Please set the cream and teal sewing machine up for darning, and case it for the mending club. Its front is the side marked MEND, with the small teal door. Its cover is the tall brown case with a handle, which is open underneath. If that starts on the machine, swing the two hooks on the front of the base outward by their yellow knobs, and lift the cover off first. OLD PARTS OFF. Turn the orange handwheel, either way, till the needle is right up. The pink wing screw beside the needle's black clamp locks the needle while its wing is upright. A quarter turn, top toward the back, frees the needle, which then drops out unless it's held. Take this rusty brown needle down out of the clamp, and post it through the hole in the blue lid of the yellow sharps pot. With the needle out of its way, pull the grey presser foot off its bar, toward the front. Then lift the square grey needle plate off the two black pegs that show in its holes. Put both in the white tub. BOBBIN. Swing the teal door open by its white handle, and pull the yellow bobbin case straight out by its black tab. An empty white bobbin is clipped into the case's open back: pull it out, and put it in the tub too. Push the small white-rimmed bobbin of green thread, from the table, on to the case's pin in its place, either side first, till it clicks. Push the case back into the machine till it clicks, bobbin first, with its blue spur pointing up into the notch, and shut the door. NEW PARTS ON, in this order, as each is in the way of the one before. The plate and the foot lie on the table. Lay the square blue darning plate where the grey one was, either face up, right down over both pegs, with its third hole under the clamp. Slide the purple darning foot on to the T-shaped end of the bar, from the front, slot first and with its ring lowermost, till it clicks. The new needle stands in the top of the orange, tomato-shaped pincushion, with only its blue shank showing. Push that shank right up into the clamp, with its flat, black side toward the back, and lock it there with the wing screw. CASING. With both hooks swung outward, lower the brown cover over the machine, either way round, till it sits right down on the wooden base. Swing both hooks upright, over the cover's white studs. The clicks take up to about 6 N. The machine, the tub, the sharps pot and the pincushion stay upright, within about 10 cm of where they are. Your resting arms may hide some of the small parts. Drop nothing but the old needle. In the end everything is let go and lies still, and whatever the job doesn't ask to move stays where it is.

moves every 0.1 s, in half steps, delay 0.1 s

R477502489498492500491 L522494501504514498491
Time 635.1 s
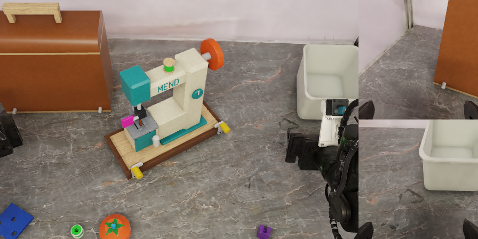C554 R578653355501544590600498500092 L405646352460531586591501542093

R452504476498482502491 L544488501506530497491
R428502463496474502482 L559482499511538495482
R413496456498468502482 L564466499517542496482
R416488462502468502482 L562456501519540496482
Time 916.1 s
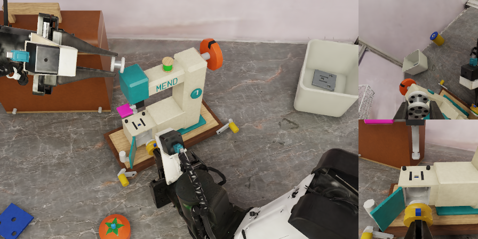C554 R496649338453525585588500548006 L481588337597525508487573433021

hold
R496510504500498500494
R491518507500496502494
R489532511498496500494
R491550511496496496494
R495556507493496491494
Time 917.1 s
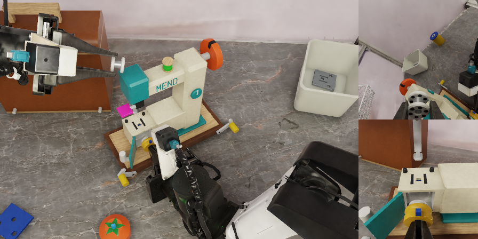C554 R492651342451523584587502549006 L481588337597525508487573433021

R497540510493500491494
R499538512495500491494
R499538510493500489494
R501540506493500489494
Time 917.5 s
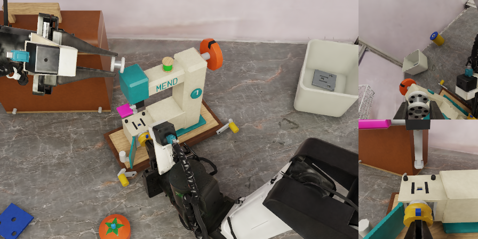C554 R491650344451522585587503549006 L481588337597525508487573433021

R504540502493500489494
R504540502493500489494
R504540502493500489494
R504540502493500489494
R504540502493500489494
R504536502493500491494
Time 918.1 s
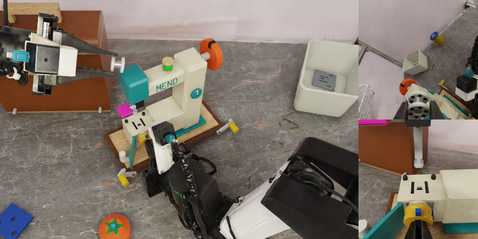C554 R491652344452523584587502549006 L481588337597525508487573433021

R504530502495500491494
R504524500497500494494
R502516496496498496494
R501510494
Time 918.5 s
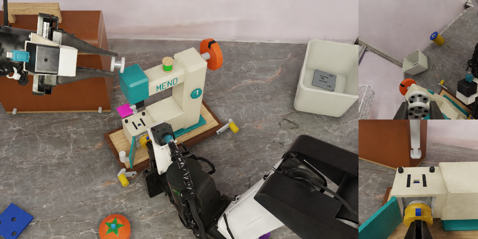C554 R492654345453526584587500549006 L481588337597525508487573433021

R501504494
R500504496
R502502496
R502502496
R502502496
R502502496
hold
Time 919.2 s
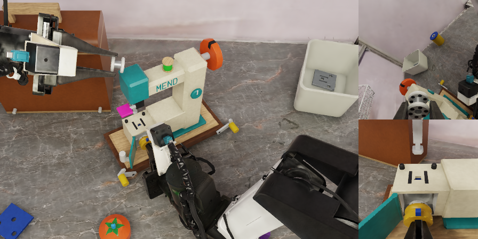C554 R492655345452526584587500550006 L481588337597525508487573433021

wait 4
R498500504
R495504505498500498494
R493504509
R491504511
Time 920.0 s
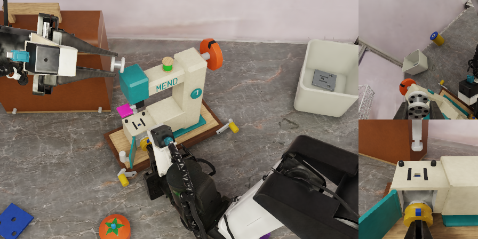C554 R492656344452528583587500550006 L481588337597525508487573433021

R488498515
R488496519
R488496521
R488498521
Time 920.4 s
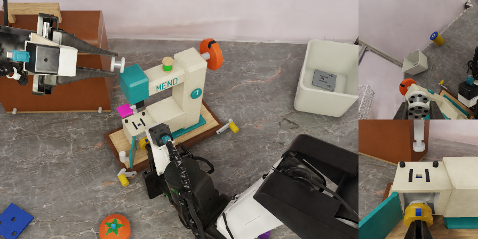C554 R491655345452528583587500550006 L481588337597525508487573433021

R490498519
R490498519
R492500515
R492500513
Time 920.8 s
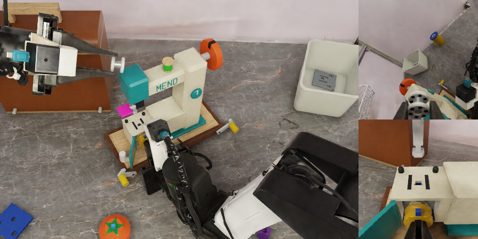C554 R490655347452528583587500550006 L481588337597525508487573433021

R493502509
R493502509
R493500511
R493498511
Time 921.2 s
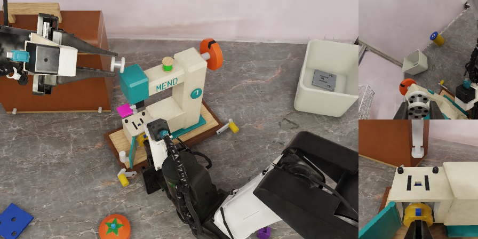C554 R490655347452528583587500550006 L481588337597525508487573433021

R495498507
R498500504
hold
hold
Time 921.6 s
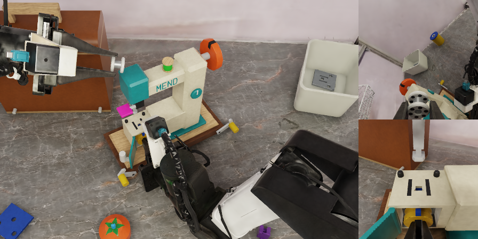C554 R489655348452528583587500550006 L481588337597525508487573433021

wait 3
R500500504
R497500508
R495500509
R495502511
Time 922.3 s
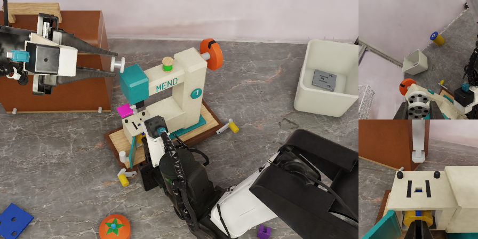C554 R489655350452528583587500550006 L481588337597525508487573433021

R495502511
R495502511
R497502506
R498502502
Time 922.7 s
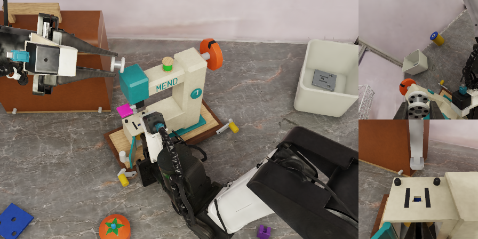C554 R488655351452527583587500550006 L481588337597525508487573433021

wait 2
R497504506
R495504509
R492504515
R492500517
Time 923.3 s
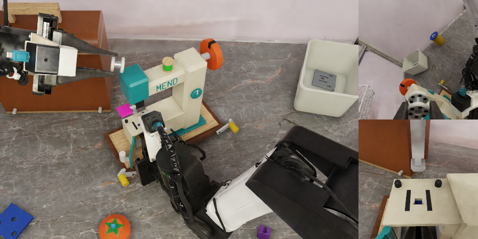C554 R487655352452527583587500550006 L481588337597525508487573433021

R495502509
R495500505
R497502506
R497502506
R497502506
R497502508
R497502506
R497502506
R497502506
R497502506
R497500506
R497502506
R497502506
R498502504
R500500500
R498500500500500500514
R498500500500500500510
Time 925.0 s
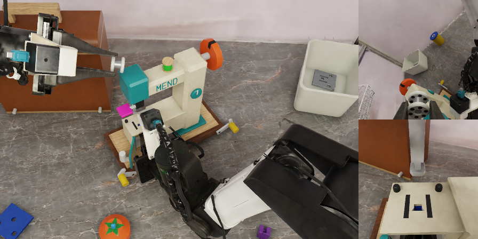C554 R487655353452528583587500550008 L481588337597525508487573433021

R498500500500500500508
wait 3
R507496491502500502500
R512492481
R517490472504500502500
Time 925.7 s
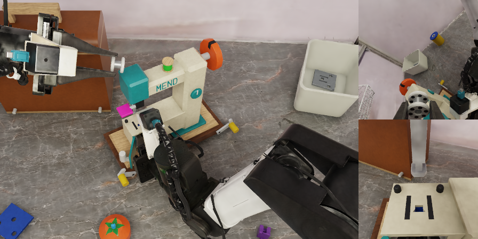C554 R487655353452528583587500550016 L481588337597525508487573433021

R524488465506500503500
R524476465507500505500
R520468464507500507500
R514462467509500507500
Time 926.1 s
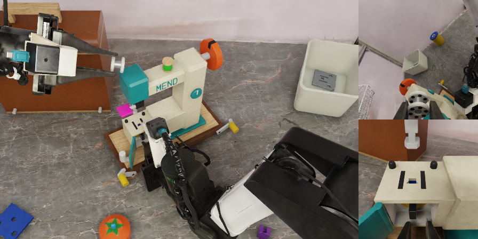C554 R491659348453531582586498550016 L481588337597525508487573433021

R509456473509500509500
R509458477509502509500
R511462477507502509500
R511464475507502507500
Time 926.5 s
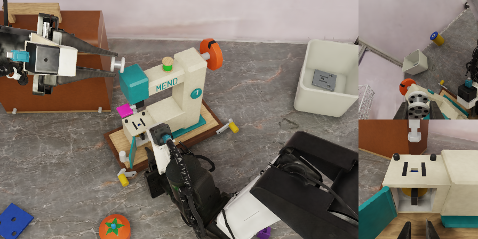C554 R492658346452530582586498551016 L481588337597525508487573433021

R511466473507500507500
R509466479507500507500
R506466485507502509500
R503466490507502509500
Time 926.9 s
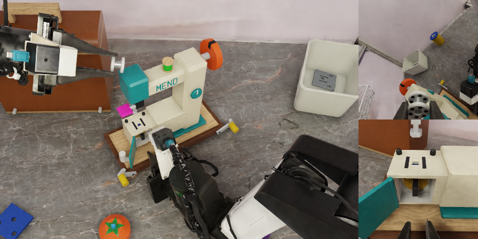C554 R493658344452530582586498551016 L481588337597525508487573433021

R501466490507502509500
R501468490507502507500
R503468490507502507500
R501470492505502507500
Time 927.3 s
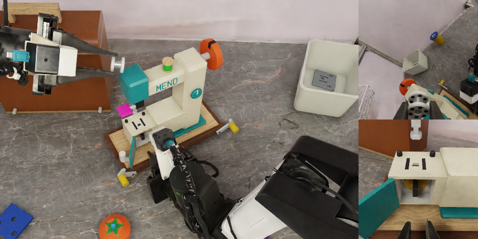C554 R493656343452529583586498551016 L481588337597525508487573433021

R502480496504502504500
R502492498
R502504498
R502506498
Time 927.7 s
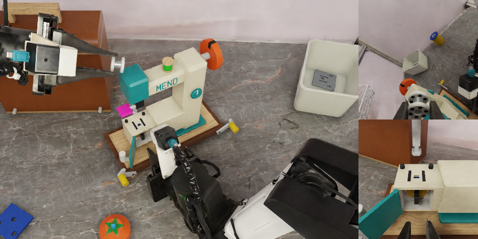C554 R494653342452526584587499550016 L481588337597525508487573433021

R500506500
R500504500
R500504500
R500504500
R500504500
R500504500
R500504500
R500504500
R506510483491496493492
R514514465484494486492
R522504448480492484490
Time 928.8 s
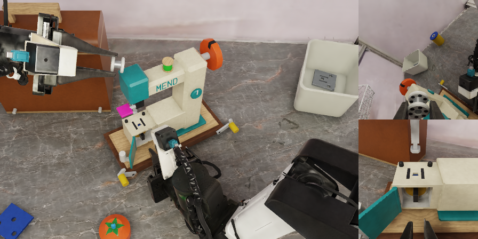C554 R495654341453529583587498550008 L481588337597525508487573433021

R521492438480490486492
R509494439480488486500
R499502441480490484500
R468516446480488482500
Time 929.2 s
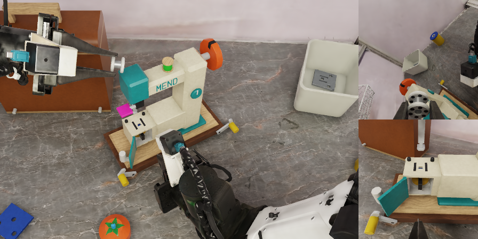C554 R496648331449536578584499555000 L481588337597525508487573433021

R446520449480488482500
R453516470486494486500
R452508478489496491500
R454514481489498489500
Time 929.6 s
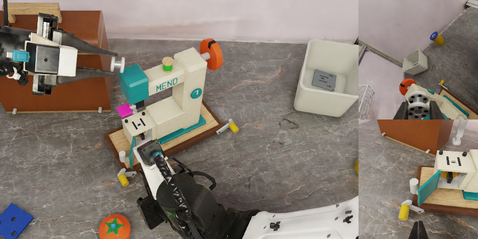C554 R488648325446542573580500560000 L481588337597525508487573433021

R444512483491496491500
R435506486493494495500
R448516512493496495500
R458524529495498493500
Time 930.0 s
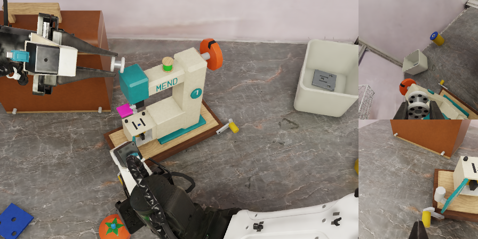C554 R478646323443544569578501563000 L481588337597525508487573433021

R475528527495498493500
R480528530495498493500
R486524535497500494500
R481520538
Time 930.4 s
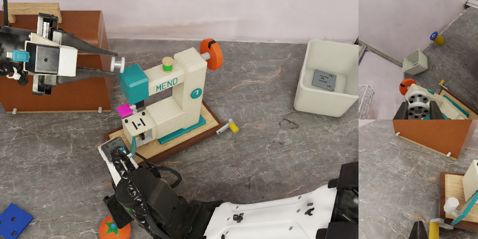C554 R474649327443546569578502563000 L481588337597525508487573433021

R484520530
R489520525499498494500
R491520523499498494500
R489518525499498494500
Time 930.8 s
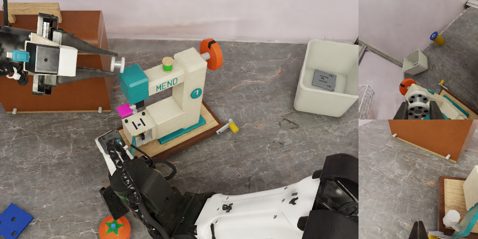C554 R473650330444546569578502562000 L481588337597525508487573433021

R489518525
R489518525
R491518523499498494500
R494518517499498494500
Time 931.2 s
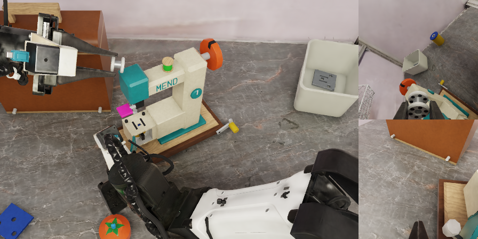C554 R472651333444546569578502562000 L481588337597525508487573433021

R494516513499498494500
R497514510499498494500
R497514510499498494500
R497514510499498494500
R497514510499498494500
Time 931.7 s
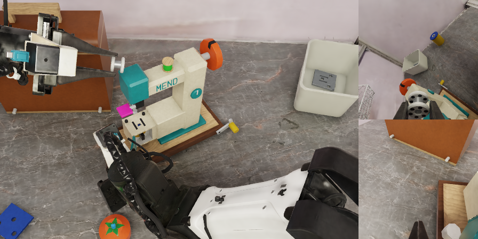C554 R471651334444546569578502562000 L481588337597525508487573433021

R497514508
R500512504
R500506500
hold
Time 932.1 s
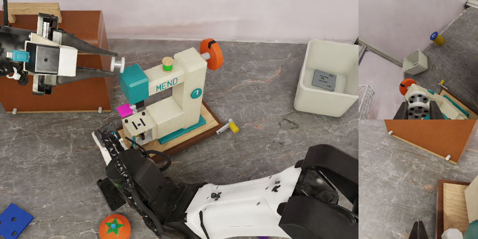C554 R471653334445548568578500563000 L481588337597525508487573433021

hold
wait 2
R513498510
R524498519500502500500
R534490518504506502500
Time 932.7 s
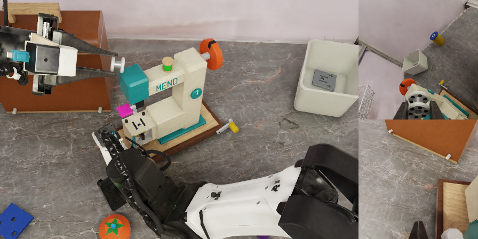C554 R473653336446548569579500562000 L481588337597525508487573433021

R539482511509508507500
R542478499513508512500
R550470502516514514500
R555464512518516516500
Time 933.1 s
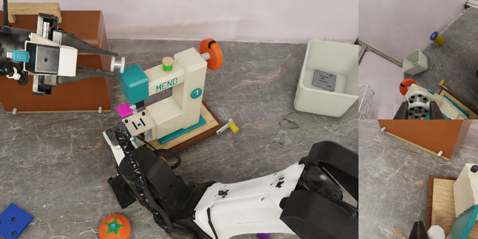C554 R478655335446546570579500561000 L481588337597525508487573433021

R556462525520520518500
R558466535520522516500
R559468543522524517500
R563472550520524514500
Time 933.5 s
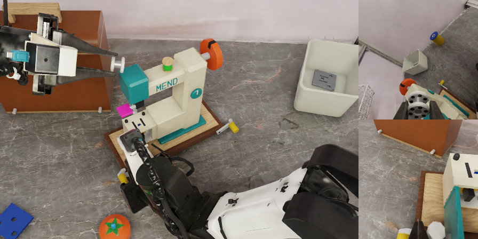C554 R484654338448540575582501557000 L481588337597525508487573433021

R558478541519520512500
R536488520513514508500
R533496512508508503500
R531504508504504500500
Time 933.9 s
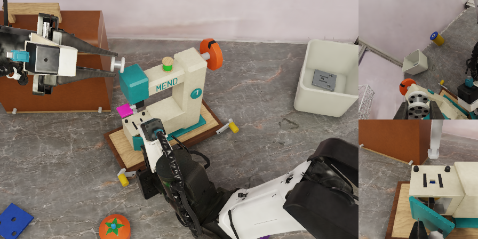C554 R488652342450535580585501553000 L481588337597525508487573433021

R535508508
R529504507
R519498508
R513496510
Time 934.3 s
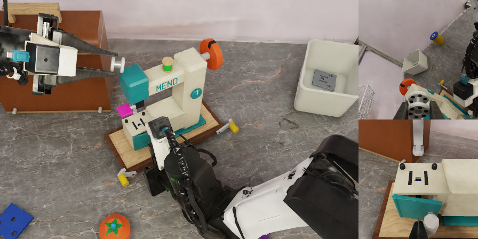C554 R492653345451535580586500552000 L481588337597525508487573433021

R514496514502502500500
R514494516
R513494514
R513494514504506500500
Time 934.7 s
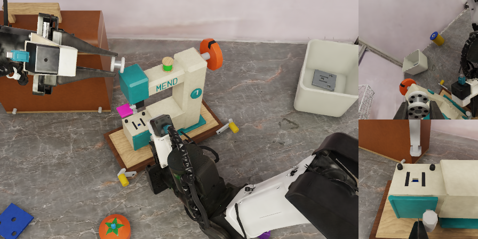C554 R492654345450536579584500554000 L481588337597525508487573433021

R513494514504508500500
R513494514504508502500
R513494514504508502500
R515494512504508502500
R515494512504508502500
R513494512504508500500
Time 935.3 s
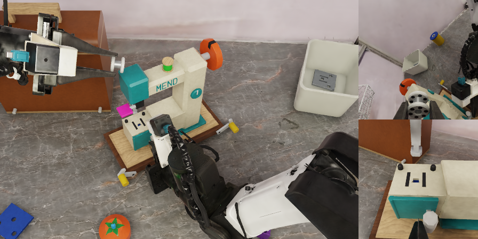C554 R492654345450536579584500554000 L481588337597525508487573433021

R513494512504508500500
R513494510502508500500
R513494510502508500500
R513494510502508500500
R513494510502508500500
R513494510502508500500
R511494509502508500500
R511494509502506500500
R511494509502506500500
R511494509502506500500
R511494509502506500500
R511494507502506500500
R511494507502506500500
R511494507502506500500
R511494507502506500500
R511494507502506500500
R504494500502510500500 L514500502504504496490
R497494494502512498500 L528500501509508493490
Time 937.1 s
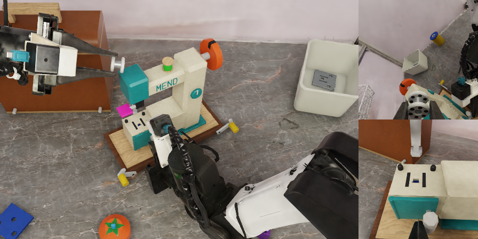C554 R492654345450535579584500554000 L481587337597525509487573433021

R494492481502512498500 L543510495509510489490
R489490471502510498500 L550520488506512487490
R500482448498502498500 L546522481502512486490
R509474425496494498500 L539512478504510486490
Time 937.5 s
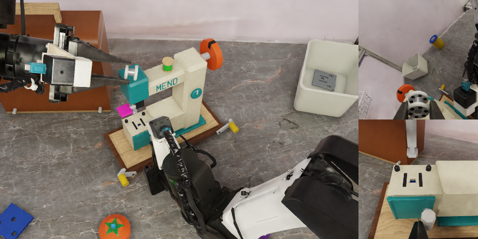C554 R496651345460533586590497543000 L488594336598521504487574433021

R515466409488480501500 L531506473508508485490
R504472400479460504500 L528504467508508485490
R501486402471446505500 L524502465508506485490
R507502402465438504500 L522498466510506485490
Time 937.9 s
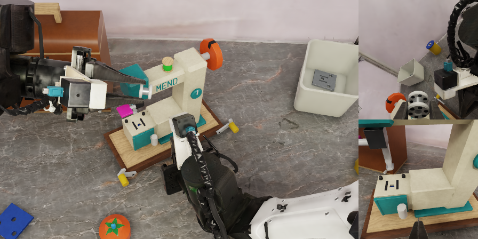C554 R505641340462530587592500540000 L492598332599517501489574433021

R498518411466440502500 L515494472510504487490
R495522405465438504540 L515494474509502489490
R494524399465434506540 L513496471509502489490
R488528398465436506526 L513498473507502491490
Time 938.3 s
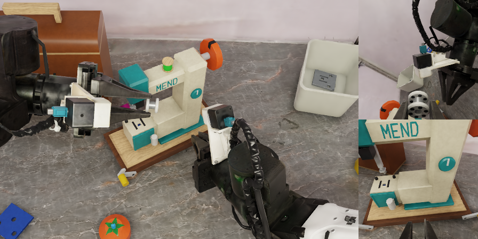C554 R517636337455533583589507546038 L494600327599512500491575434021

R492520394467436510500 L511502471507500489490
R489524384466432512500 L511504471507498489490
R479534387469434508500 L511502475507498491490
R479528383469434510500 L511496475507498489490
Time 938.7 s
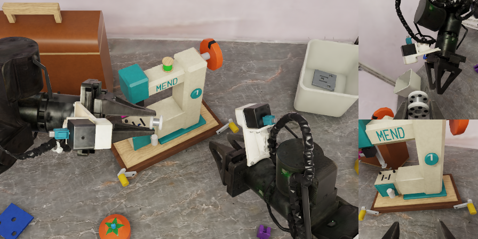C554 R528631333448533579585515550039 L495604322600509497492575434021

R478526379468432512500 L511496471508496487490
R482516375468432516500 L511502461504496484490
R480506377470432519500 L511500457504498484490
R463502383471430521500 L512492463504498482490
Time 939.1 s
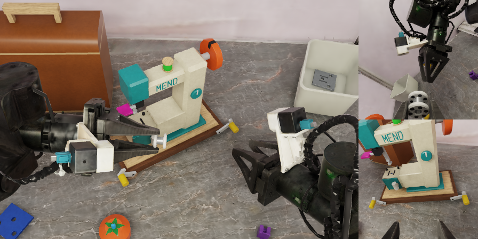C554 R535627327440531574580522555039 L497607316600505496494574433021

R455496388471432521500 L512488465504498482490
R439474398473430525500 L514488467502498484490
R430450407478430530500 L516486470498498484490
R410440407479426538500 L524484471498500486490
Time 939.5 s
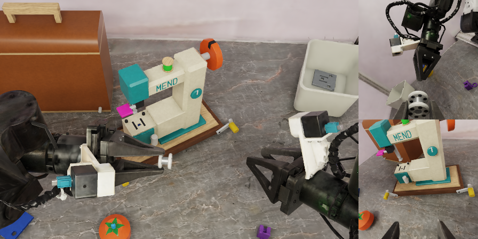C554 R537623322431530566573531561039 L499609309600499494496573432021

R395446397479422544500 L528484469495502487490
R397458381471418545500 L528490463497504492490
R404454370468416547500 L525500459497504494490
R425448370467418540500 L515502474
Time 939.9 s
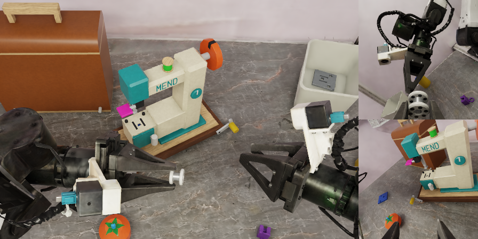C554 R530615317418521553556547568039 L504608302599496487494572431021

R438444374466418536500 L507498491
R440442380470422531500 L502492502502494496490
R439442386477426527500 L499492506502494496490
R447460399482436520500 L500492504502494496490
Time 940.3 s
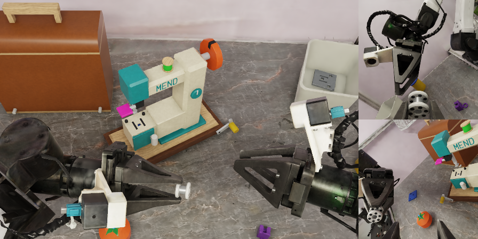C554 R526608311408512538538560570039 L505609299599496486493571430021

R442478411486444514500 L500492504502494496490
R441486423489450511500 L500492504502496496490
R438490430491454509500 L500494502
R449496440491460505500 L500496500
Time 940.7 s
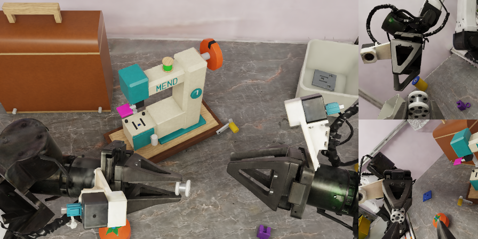C554 R521605308405508531528564571039 L505608300599494488495572431021

R455500438492462503500
R458502433492460503500
R456502428492456503500
R454506426492454501500
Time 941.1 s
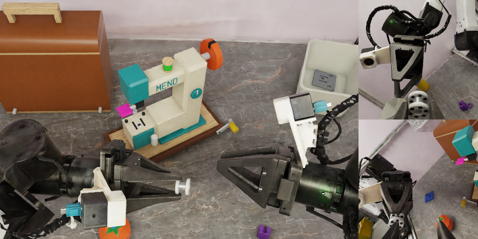C554 R519605309405508531528566570039 L505607300599494488496572431021

R454510426490454501500
R460506425492456501500
R466500428494458501500
R470500428494458501500
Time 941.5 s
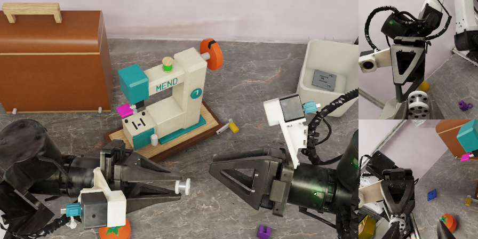C554 R517607308405509529527567569039 L505607300599494488496572431021

R470500428494458501500
R470500428494458501500
R470500428494458501500
R475500435494462501500
